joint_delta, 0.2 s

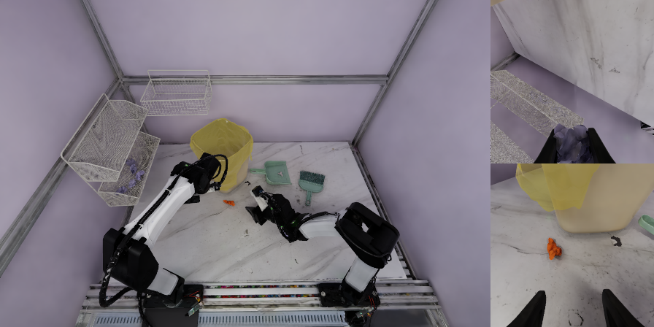R joints 45 101 40 31 1 2, 320 21 77, 62 61 -49, 70 -72 -1, 55. L joints -24 86 79 -73 -39 56, 308 286 210, 38 52 -77, -87 -9 -49, 25. Camera -127 61 904, 63 -1 -78, -1 -100 0

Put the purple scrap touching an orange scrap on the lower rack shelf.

R518532515559499490501 L544493554517432673479
